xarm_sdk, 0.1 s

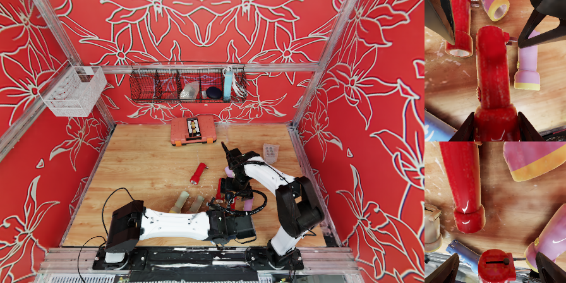R 226 -144 81, -16 22 -96, -12 -97 -21, 91. L 127 -128 90, 50 -20 -84, -17 -98 13, 46. Camera -127 -66 882, 64 1 -77, 0 -100 -1
right.set_servo_cartesian([226.4, -144.2, 80.5, -167.9, 10.4, -4.6])
right.set_gripper_position(828)
left.set_servo_cartesian([126.7, -127.8, 90.5, 171.0, -31.3, -5.3])
left.set_gripper_position(416)

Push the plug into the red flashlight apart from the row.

right.set_servo_cartesian([221.4, -141.0, 73.6, -168.3, 10.0, -4.3])
right.set_gripper_position(825)
left.set_servo_cartesian([126.7, -125.9, 89.5, 171.4, -31.2, -5.5])
left.set_gripper_position(255)
